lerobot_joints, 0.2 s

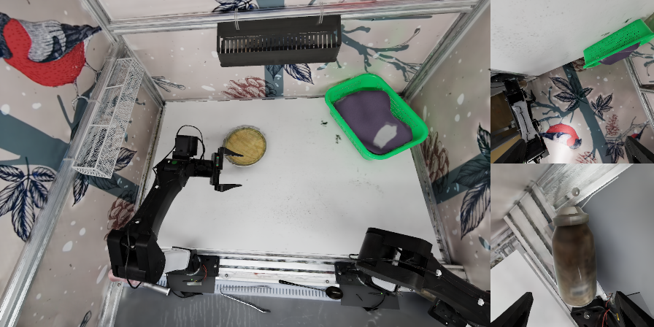R joints -116 63 43 -62 -13 8, -45 -482 86, 14 -20 -97, -82 53 -23, 84. L joints -6 84 62 -41 64 -95, 293 124 211, 10 -92 -39, 93 -5 36, 95. Camera 5 10 925, 40 12 -91, 5 -99 -11
{"right_j1.pos": -116.2, "right_j2.pos": 63.2, "right_j3.pos": 42.6, "right_j4.pos": -62.4, "right_j5.pos": -12.8, "right_j6.pos": 8.4, "right_grip.pos": 89, "left_j1.pos": -5.7, "left_j2.pos": 84.3, "left_j3.pos": 62.3, "left_j4.pos": -41.4, "left_j5.pos": 64.4, "left_j6.pos": -95.3, "left_grip.pos": 100}

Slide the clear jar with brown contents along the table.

{"right_j1.pos": -116.4, "right_j2.pos": 63.4, "right_j3.pos": 43.8, "right_j4.pos": -63.4, "right_j5.pos": -12.6, "right_j6.pos": 7.7, "right_grip.pos": 88, "left_j1.pos": -6.0, "left_j2.pos": 83.5, "left_j3.pos": 63.5, "left_j4.pos": -43.6, "left_j5.pos": 66.5, "left_j6.pos": -95.8, "left_grip.pos": 100}
